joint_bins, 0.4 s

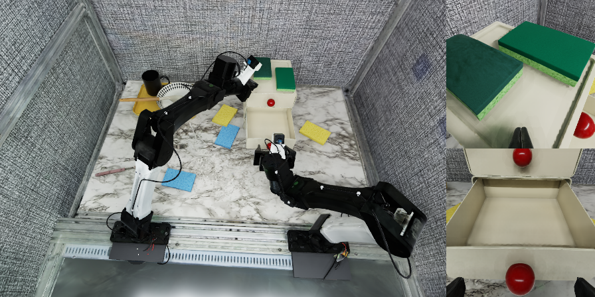R joints 50 70 22 20 45 20, 292 -145 143, 95 2 -32, 2 -100 0, 91. L joints -31 126 111 -12 20 11, 511 -76 238, 54 -73 -41, -81 -59 -2, 0. Camera -200 6 900, 54 3 -84, 5 -100 0

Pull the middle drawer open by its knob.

90 98 175 24 78 95 255 128 128 128 128 127 130 0
